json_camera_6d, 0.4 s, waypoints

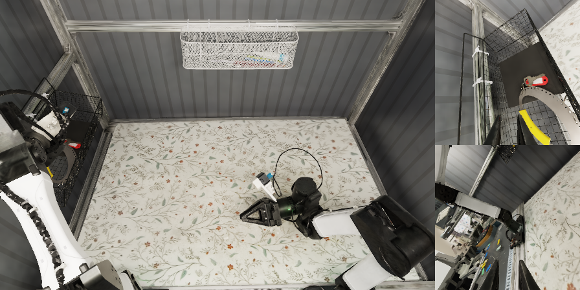R 81 209 745, -97 19 -13, -13 4 99, 23. L -435 -24 648, -34 -26 90, 67 61 43, 19. Camera 884, -1 -63 -77
{"right": {"position": [0.081, 0.209, 0.745], "rotation": [-0.195, -0.981, 0.011, -0.128, 0.037, 0.991], "gripper": 0.023}, "left": {"position": [-0.435, -0.024, 0.648], "rotation": [0.657, -0.753, 0.033, 0.673, 0.605, 0.425], "gripper": 0.019}}

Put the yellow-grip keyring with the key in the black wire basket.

{"right": {"position": [0.081, 0.209, 0.745], "rotation": [-0.196, -0.981, 0.010, -0.118, 0.033, 0.993], "gripper": 0.024}, "left": {"position": [-0.396, -0.021, 0.607], "rotation": [0.725, -0.688, 0.031, 0.603, 0.656, 0.455], "gripper": 0.019}}
